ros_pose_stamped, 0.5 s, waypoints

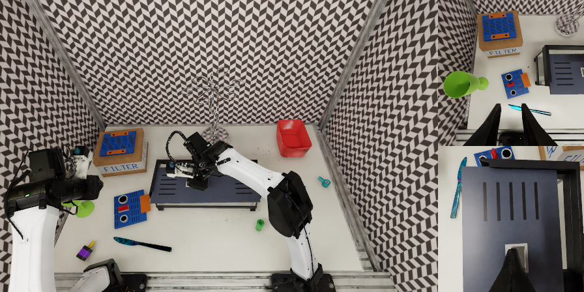R 310 72 143, 6 46 -88, 100 -2 6, 0. L 237 348 265, 57 0 -82, 1 -100 0, 30. Camera -119 -37 889, 63 0 -78, 0 -100 -1
right_pose: {position: {x: 0.3098, y: 0.0715, z: 0.1434}, orientation: {x: -0.689, y: -0.683, z: -0.191, w: 0.148}}
right_gripper: {position: 0.0000}
left_pose: {position: {x: 0.2368, y: 0.3480, z: 0.2649}, orientation: {x: -0.954, y: -0.003, z: -0.301, w: 0.001}}
left_gripper: {position: 0.0299}

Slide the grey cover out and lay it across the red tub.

right_pose: {position: {x: 0.2906, y: 0.0709, z: 0.1290}, orientation: {x: -0.690, y: -0.689, z: -0.162, w: 0.153}}
left_pose: {position: {x: 0.2367, y: 0.3477, z: 0.2648}, orientation: {x: -0.954, y: -0.003, z: -0.301, w: 0.001}}
left_gripper: {position: 0.0301}
